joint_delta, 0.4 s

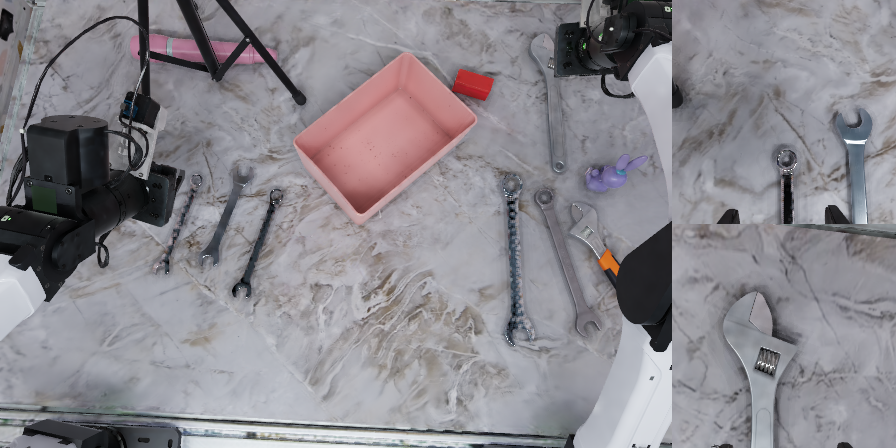R joints -1 136 124 -47 8 -6, 583 -338 103, 50 -15 -85, 0 -98 18, 44. L joints -9 83 51 -21 3 5, 368 238 112, 59 -15 -79, -25 -97 -1, 41. Camera 138 -12 732, 26 2 -96, 5 -100 -1

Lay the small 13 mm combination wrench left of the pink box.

R500500500500500500501 L499495515431501497499
